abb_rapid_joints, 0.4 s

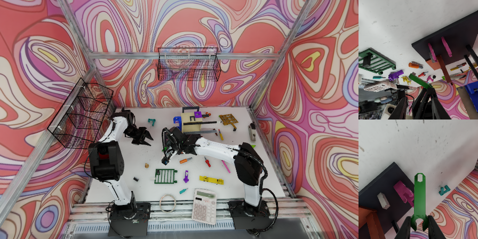R joints 55 113 87 -24 6 -101, 316 110 126, 45 45 -77, 31 74 60, 20. L joints 4 104 85 -75 38 -59, 323 219 152, -3 -62 -78, 91 -34 24, 30. Camera -123 65 890, 64 -2 -77, -2 -100 1
T_ROB_R: MoveAbsJ [55.2,113.2,86.7,-23.8,5.9,-100.6], vmax, fine, tool0;
T_ROB_R: g_MoveTo 19.8;
T_ROB_L: MoveAbsJ [3.9,104.0,84.9,-75.4,37.9,-59.1], vmax, fine, tool0;
T_ROB_L: g_MoveTo 29.9;

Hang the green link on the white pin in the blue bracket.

T_ROB_R: g_MoveTo 0.0;
T_ROB_L: MoveAbsJ [4.4,110.4,88.3,-81.5,46.0,-73.9], vmax, fine, tool0;
T_ROB_L: g_MoveTo 29.8;
